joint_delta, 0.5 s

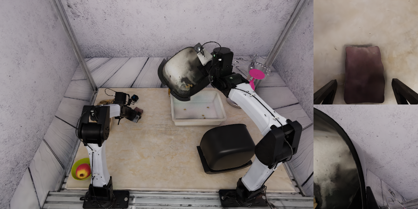R joints 21 97 98 -13 15 -36, 512 -164 412, 98 8 -20, 19 -77 61, 4. L joints -4 120 73 -12 16 22, 484 221 26, 49 -31 -82, -53 -85 1, 84. Camera -176 53 880, 65 2 -76, 0 -100 -3

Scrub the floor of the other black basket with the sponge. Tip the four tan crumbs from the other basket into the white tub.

R489511513642502422496 L518456385729556467501
